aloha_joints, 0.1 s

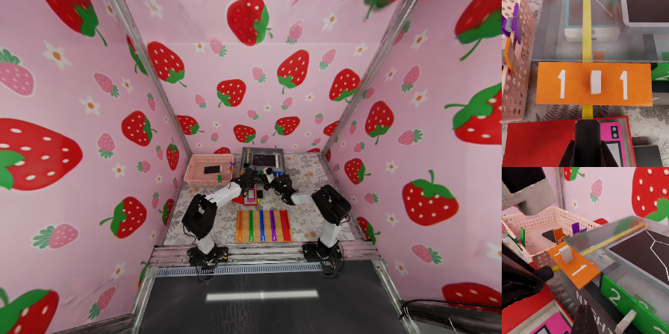R joints 34 109 49 50 -14 -3, 409 7 147, 68 72 -16, 73 -69 0, 0. L joints -35 99 69 -21 -21 -24, 397 100 123, 68 -4 -73, -6 -100 -1, 20. Camera -119 87 893, 63 -2 -77, -3 -100 0
[-0.616, 1.731, 1.204, -0.366, -0.367, -0.417, 0.21, 0.594, 1.906, 0.854, 0.880, -0.238, -0.047, 0.00]

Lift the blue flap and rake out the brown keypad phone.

[-0.614, 1.738, 1.206, -0.387, -0.355, -0.413, 0.00, 0.591, 1.907, 0.854, 0.880, -0.234, -0.048, 0.00]
